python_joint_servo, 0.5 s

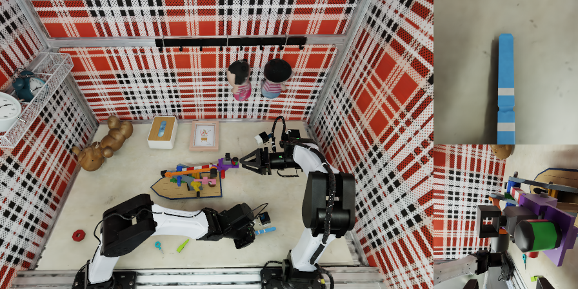R joints -4 100 72 -56 -75 -6, 338 -165 207, 10 96 -27, 18 -28 -94, 40. L joints -72 120 72 -3 2 3, 151 -194 31, 15 -62 -77, -97 -24 0, 11. Camera -133 -64 879, 64 0 -77, -1 -100 -1
right.servo_j([-0.062, 1.752, 1.265, -0.984, -1.303, -0.103])
right.gripper.move(0.040)
left.servo_j([-1.256, 2.092, 1.265, -0.054, 0.041, 0.054])
left.gripper.move(0.011)

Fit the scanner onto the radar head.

left.servo_j([-1.218, 1.999, 1.290, -0.102, 0.063, 0.092])
left.gripper.move(0.000)
